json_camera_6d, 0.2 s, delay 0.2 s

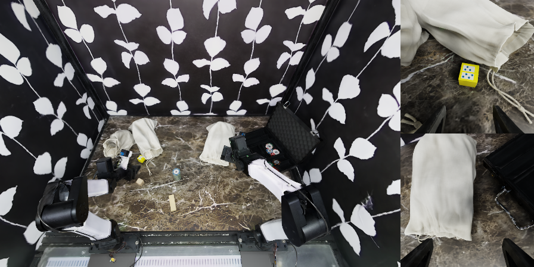R 165 103 890, -2 -3 100, 97 26 3, 81. L -350 170 939, 29 -20 93, 94 22 -25, 58. Camera 877, 1 -63 -77
{"right": {"position": [0.165, 0.103, 0.890], "rotation": [0.259, -0.965, -0.029, 0.966, 0.259, 0.026], "gripper": 0.081}, "left": {"position": [-0.350, 0.170, 0.939], "rotation": [0.156, -0.954, -0.254, 0.943, 0.221, -0.250], "gripper": 0.058}}

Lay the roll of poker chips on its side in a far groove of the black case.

{"right": {"position": [0.102, 0.110, 0.877], "rotation": [0.466, -0.855, 0.227, 0.874, 0.485, 0.031], "gripper": 0.075}, "left": {"position": [-0.351, 0.151, 0.944], "rotation": [0.204, -0.924, -0.324, 0.924, 0.291, -0.248], "gripper": 0.058}}
